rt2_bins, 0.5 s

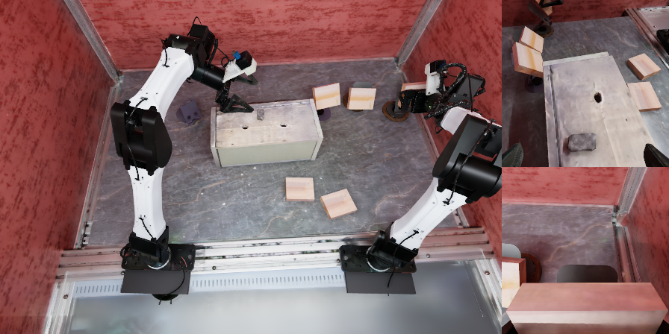R 493 -477 137, 84 5 -54, 8 -100 4, 86. L 401 49 233, -10 -86 -50, -99 11 0, 95. Camera -138 35 845, 46 2 -89, 1 -100 -1

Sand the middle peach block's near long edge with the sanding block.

0 141 129 113 126 145 127 133 128 128 128 128 128 128 1
